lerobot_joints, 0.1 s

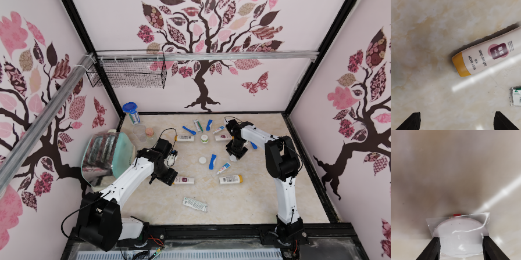R joints 21 127 97 -61 0 66, 391 -155 15, -1 -1 -100, -71 -71 1, 42. L joints -21 78 56 -59 2 7, 233 209 99, 15 -8 -99, -48 -88 0, 73. Camera -127 63 881, 64 0 -77, -1 -100 -1
{"right_j1.pos": 20.8, "right_j2.pos": 126.6, "right_j3.pos": 96.7, "right_j4.pos": -60.7, "right_j5.pos": 0.0, "right_j6.pos": 65.7, "right_grip.pos": 46, "left_j1.pos": -20.6, "left_j2.pos": 77.7, "left_j3.pos": 55.6, "left_j4.pos": -58.6, "left_j5.pos": 2.0, "left_j6.pos": 7.5, "left_grip.pos": 80}

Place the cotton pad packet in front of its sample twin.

{"right_j1.pos": 20.8, "right_j2.pos": 126.6, "right_j3.pos": 96.7, "right_j4.pos": -60.6, "right_j5.pos": 0.0, "right_j6.pos": 65.6, "right_grip.pos": 34, "left_j1.pos": -20.6, "left_j2.pos": 77.7, "left_j3.pos": 55.6, "left_j4.pos": -58.6, "left_j5.pos": 2.0, "left_j6.pos": 7.5, "left_grip.pos": 80}
